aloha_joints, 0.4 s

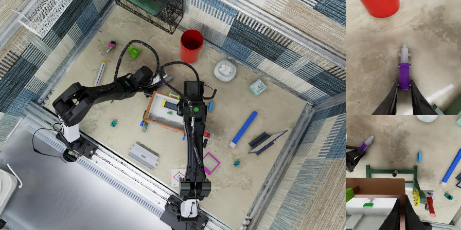R joints 32 118 123 -83 5 17, 379 -86 198, 21 4 -98, 25 -97 1, 9. L joints -19 113 62 -2 5 7, 439 135 20, 53 -28 -80, -47 -88 0, 24. Camera 163 -126 1189, 16 9 -98, 53 -85 0
[-0.340, 1.971, 1.088, -0.034, 0.092, 0.126, 0.27, 0.558, 2.065, 2.154, -1.443, 0.088, 0.298, 0.10]

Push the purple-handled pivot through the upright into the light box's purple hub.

[-0.297, 1.863, 1.094, -0.206, 0.160, 0.249, 0.01, 0.556, 2.034, 1.999, -1.322, 0.088, 0.293, 0.00]
